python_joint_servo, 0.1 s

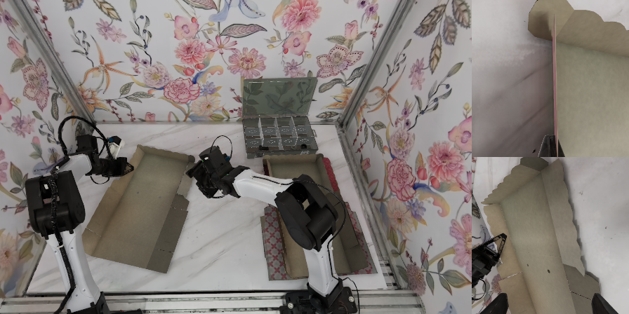R joints 38 115 78 -7 -9 81, 408 44 103, 46 56 -69, -44 -53 -72, 69. L joints 10 136 100 -31 35 13, 535 301 26, 42 -50 -76, -28 -86 42, 2. Camera -108 -28 900, 60 -8 -79, -11 -99 2
right.servo_j([0.668, 2.009, 1.359, -0.116, -0.155, 1.412])
right.gripper.move(0.069)
left.servo_j([0.168, 2.378, 1.746, -0.537, 0.602, 0.224])
left.gripper.move(0.002)

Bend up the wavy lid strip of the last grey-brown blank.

right.gripper.move(0.070)
left.servo_j([0.170, 2.377, 1.749, -0.537, 0.603, 0.224])
left.gripper.move(0.000)
